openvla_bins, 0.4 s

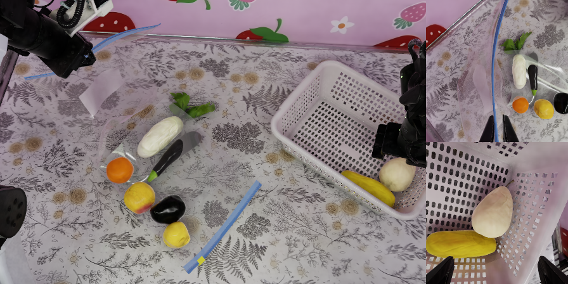R 388 37 788, 27 42 87, 90 21 -38, 85. L -216 -144 673, 29 8 95, 72 64 -27, 8. Camera 839, 2 -48 -88

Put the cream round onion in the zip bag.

133 140 153 129 130 129 220 128 128 128 128 128 128 0
